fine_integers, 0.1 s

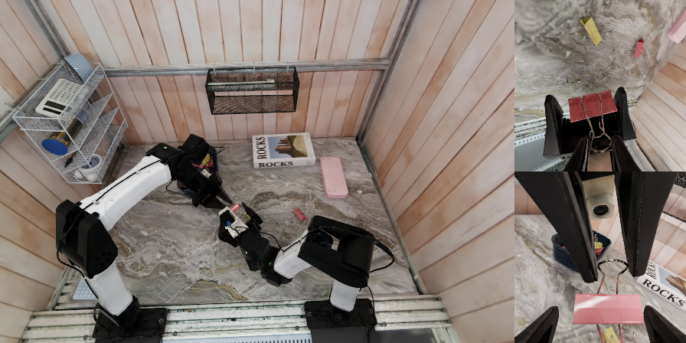R 275 2 142, 91 40 -12, 41 -84 36, 80. L 279 21 199, -13 -60 -79, 41 -75 51, 19. Camera -142 -72 857, 64 -1 -77, -4 -100 -2
27546,155,14208,-21548,-8934,-20665,7992,27888,2149,19946,24614,4781,-3393,1939

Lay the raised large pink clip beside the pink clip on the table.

28215,541,15465,-21005,-8411,-20953,7982,27917,2256,19909,24654,4762,-3325,640
